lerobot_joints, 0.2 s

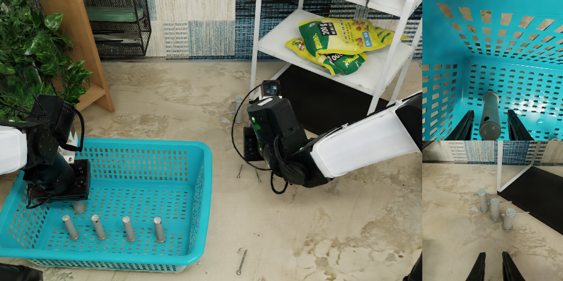R joints 41 97 42 20 29 21, 373 -83 95, 86 12 -50, 11 -99 -4, 22. L joints -8 68 35 -36 -4 -12, 244 284 58, 33 3 -94, 8 -100 0, 42. Camera -244 0 713, 69 2 -72, 2 -100 -2
{"right_j1.pos": 41.2, "right_j2.pos": 96.6, "right_j3.pos": 42.5, "right_j4.pos": 20.4, "right_j5.pos": 29.4, "right_j6.pos": 20.8, "right_grip.pos": 24, "left_j1.pos": -8.0, "left_j2.pos": 68.2, "left_j3.pos": 35.2, "left_j4.pos": -36.4, "left_j5.pos": -4.3, "left_j6.pos": -11.7, "left_grip.pos": 44}

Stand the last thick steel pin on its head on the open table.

{"right_j1.pos": 49.3, "right_j2.pos": 88.9, "right_j3.pos": 55.6, "right_j4.pos": -21.9, "right_j5.pos": 26.8, "right_j6.pos": 40.2, "right_grip.pos": 24, "left_j1.pos": -8.0, "left_j2.pos": 68.3, "left_j3.pos": 35.2, "left_j4.pos": -36.3, "left_j5.pos": -4.3, "left_j6.pos": -11.7, "left_grip.pos": 43}
